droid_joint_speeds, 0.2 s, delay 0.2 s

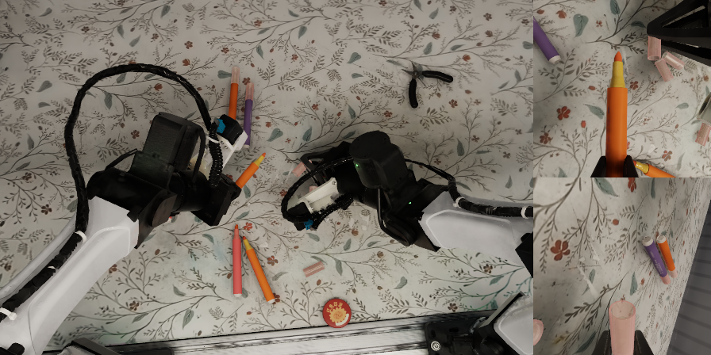R joints 35 97 34 26 -8 -91, 316 -48 53, 55 57 -61, 50 36 79, 14. L joints -29 84 51 -30 21 4, 265 89 103, 19 -52 -83, -65 -70 29, 14. Camera 50 46 849, 30 -2 -96, -9 -100 -1

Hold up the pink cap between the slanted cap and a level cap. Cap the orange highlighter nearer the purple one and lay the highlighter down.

[0.09, 0.00, -0.01, 0.06, 0.09, 0.05, 1.00, -0.01, 0.00, 0.00, 0.00, -0.03, -0.02, 1.00]
